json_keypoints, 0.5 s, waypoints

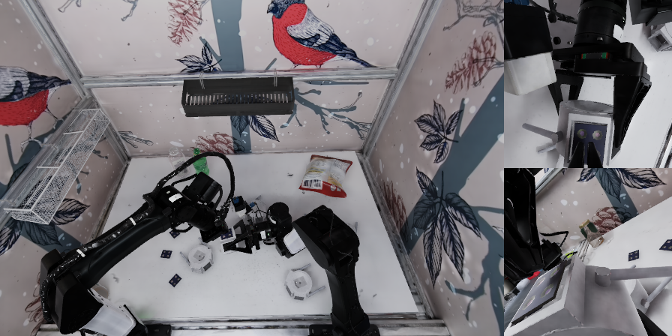R 255 35 125, -26 96 -1, 78 21 -59, 78. L 257 44 194, 14 -41 -90, -93 -37 2, 5. Camera -97 -62 895, 65 2 -76, 0 -100 -3
{"right": {"points": [286.9, -80.7, 125.6, 217.2, 24.9, 153.4, 293.5, 45.2, 95.7]}, "left": {"points": [240.0, 93.6, 301.9, 245.6, 39.7, 194.1, 268.6, 48.9, 193.6]}}

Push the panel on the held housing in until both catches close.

{"right": {"points": [286.9, -80.7, 125.9, 221.8, 26.2, 150.1, 288.8, 43.9, 99.5]}, "left": {"points": [240.0, 93.2, 299.2, 245.8, 38.3, 191.9, 269.1, 47.5, 191.4]}}
